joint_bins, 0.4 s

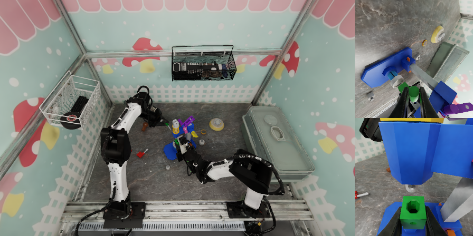R joints 57 105 39 50 29 6, 317 34 115, 87 44 -22, 47 -88 5, 30. L joints -10 122 110 -66 47 -36, 427 112 164, 4 -74 -67, 35 -62 70, 13. Camera -115 47 883, 63 -1 -78, -1 -100 0

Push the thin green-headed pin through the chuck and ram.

126 133 133 129 127 127 48 128 127 127 129 127 127 1
